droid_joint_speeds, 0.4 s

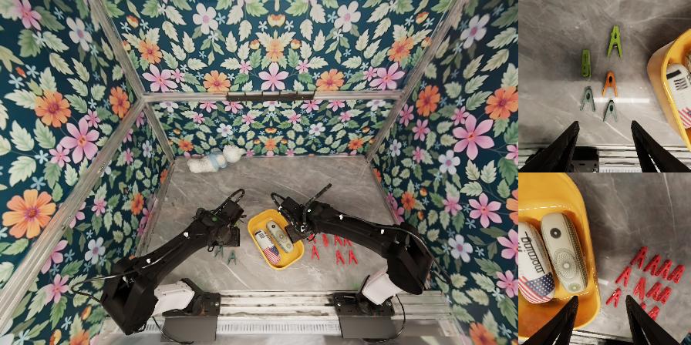R joints 49 92 65 -55 13 23, 236 -96 105, 25 -4 -97, 40 -90 15, 63. L joints -35 72 48 -56 -6 -34, 202 191 104, 19 1 -98, 1 -100 0, 67. Camera -109 54 904, 63 1 -77, 0 -100 -1

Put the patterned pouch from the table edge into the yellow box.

[-0.25, -0.32, -0.33, 0.02, -0.07, 0.03, 0.33, 0.00, 0.00, 0.00, 0.00, 0.00, 0.00, 0.28]
